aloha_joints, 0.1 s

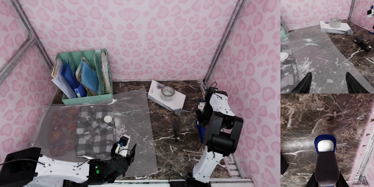R joints -19 107 84 -70 2 -17, 314 -423 84, -7 -3 -100, -5 -100 3, 27. L joints -82 80 31 16 -53 -25, 178 -2 139, 86 -39 -32, -42 -91 -2, 62. Camera -125 -60 889, 64 0 -77, -1 -100 -1
[-1.425, 1.396, 0.549, 0.286, -0.932, -0.439, 0.65, -0.340, 1.868, 1.466, -1.222, 0.042, -0.291, 0.28]

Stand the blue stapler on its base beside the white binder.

[-1.425, 1.397, 0.549, 0.286, -0.932, -0.439, 0.65, -0.344, 1.921, 1.391, -1.100, 0.019, -0.342, 0.00]
